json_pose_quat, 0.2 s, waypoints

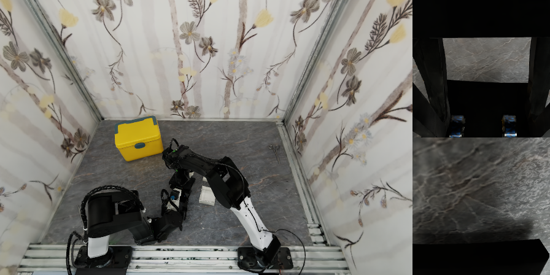R 253 27 30, -25 5 -97, -31 -95 3, 46. L 228 37 12, 87 -27 -41, -30 -96 0, 62. Camera -119 -78 886, 64 0 -77, 1 -100 1
{"right": {"position": [0.253, 0.027, 0.030], "rotation": [0.006, -0.979, 0.158, 0.128], "gripper": 0.046}, "left": {"position": [0.228, 0.037, 0.012], "rotation": [0.080, 0.831, -0.127, 0.536], "gripper": 0.062}}

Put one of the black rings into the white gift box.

{"right": {"position": [0.253, 0.029, 0.055], "rotation": [0.012, -0.981, 0.154, 0.121]}, "left": {"position": [0.226, 0.039, 0.008], "rotation": [0.079, 0.835, -0.128, 0.529], "gripper": 0.059}}
